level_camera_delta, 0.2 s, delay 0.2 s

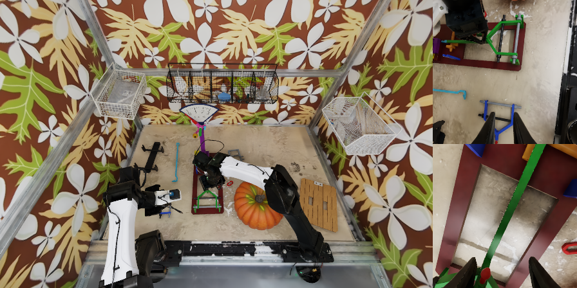R -26 821 397, -12 99 10, 91 7 41, 58. L -191 703 272, 48 83 28, 16 23 -96, 20. Camera 881, 0 78 63, 100 0 0

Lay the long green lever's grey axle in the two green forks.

R556493522497488490499 L500500500500500500501
